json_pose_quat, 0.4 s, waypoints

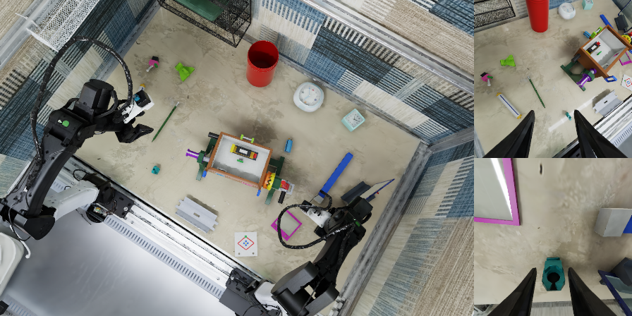R 308 -390 31, 0 0 -100, 100 -10 0, 48. L 263 250 243, 48 -38 -79, -49 -86 11, 57. Camera 163 -126 1189, 16 9 -98, 53 -85 0
{"right": {"position": [0.308, -0.390, 0.031], "rotation": [0.000, -0.741, -0.671, 0.001], "gripper": 0.048}, "left": {"position": [0.263, 0.250, 0.243], "rotation": [0.133, 0.919, -0.227, 0.293], "gripper": 0.057}}

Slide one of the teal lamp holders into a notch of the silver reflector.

{"right": {"position": [0.309, -0.390, 0.027], "rotation": [0.000, -0.741, -0.671, 0.000]}, "left": {"gripper": 0.056}}
